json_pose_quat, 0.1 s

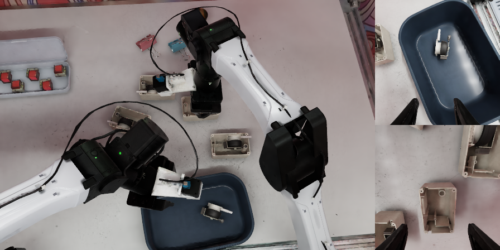R 401 -63 85, -1 8 -100, 100 6 -1, 77. L 171 3 113, -6 -53 -84, -97 21 -7, 44. Camera 10 -15 878, 38 -2 -93, 1 -100 2
{"right": {"position": [0.401, -0.063, 0.085], "rotation": [0.031, -0.685, -0.727, -0.024], "gripper": 0.077}, "left": {"position": [0.171, 0.003, 0.113], "rotation": [0.197, 0.595, -0.753, 0.199], "gripper": 0.044}}

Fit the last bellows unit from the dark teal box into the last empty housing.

{"right": {"gripper": 0.078}, "left": {"position": [0.171, -0.033, 0.124], "rotation": [0.200, 0.583, -0.749, 0.243], "gripper": 0.043}}
